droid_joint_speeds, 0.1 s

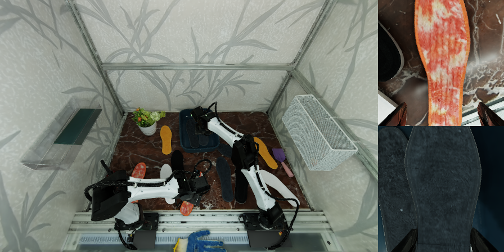R joints 34 143 132 -59 18 31, 498 -39 80, 44 -9 -90, -3 -100 8, 61. L joints -70 85 48 -42 -10 -47, 112 54 56, 20 -10 -97, -40 -91 2, 79. Camera -119 57 878, 64 0 -77, 0 -100 0

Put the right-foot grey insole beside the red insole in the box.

[0.00, -0.04, -0.12, 0.13, 0.00, 0.00, 0.53, -0.04, 0.09, 0.02, 0.06, -0.01, -0.04, 0.14]
